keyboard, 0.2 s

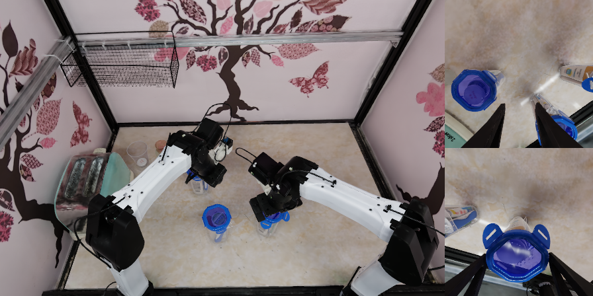R 134 733 358, -5 99 14, 93 0 37, 91. L -44 694 456, 21 94 25, 77 0 -64, 47. Camera 882, -2 77 64, 100 2 0

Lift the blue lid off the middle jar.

R> x1 L> x1
